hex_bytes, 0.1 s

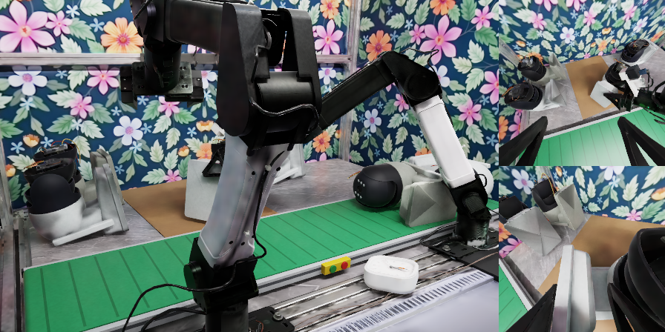R -80 284 957, -81 50 30, 43 18 88, 69. L -169 97 803, -19 58 79, 97 0 24, 96. Camera 411, 0 27 96, 100 -1 0

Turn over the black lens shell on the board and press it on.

800800800800800800467800800800800800800002
